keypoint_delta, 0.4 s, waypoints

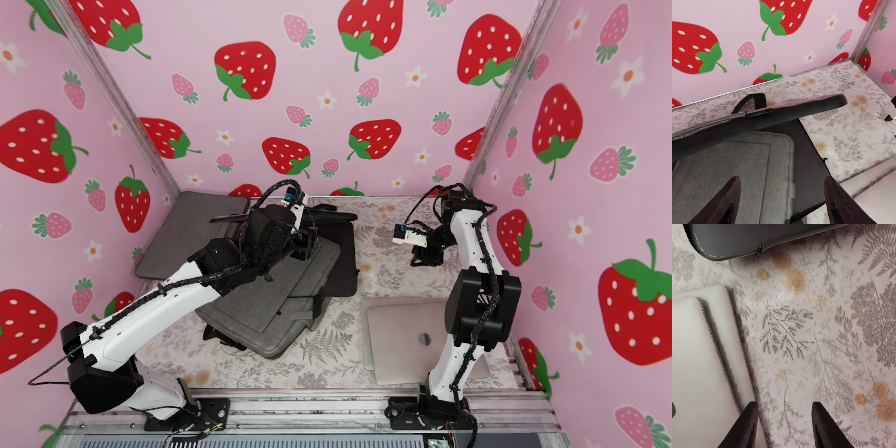R 217 728 461, -38 92 10, 25 0 97, 41. L -87 543 429, 34 51 79, 92 0 -39, 60. Camera 879, -2 78 63, 100 2 0

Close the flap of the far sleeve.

R486503515505498474483499487 L488507569457493536456491501
